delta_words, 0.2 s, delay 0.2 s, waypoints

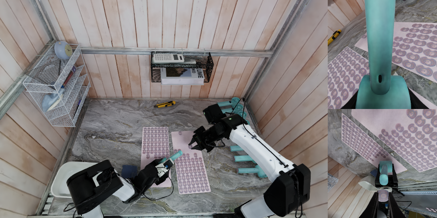R 148 702 376, -52 85 5, 56 39 -73, 19. L 25 851 346, 56 45 70, 61 35 -71, 53. Camera 896, 2 76 64, 100 -3 0

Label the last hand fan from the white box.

R left 14 up 7 near 4 ccw 2 tipleft 2 close 4 L right 22 up 27 away 15 tipaway 7 cw 3 tipright 5 close 41
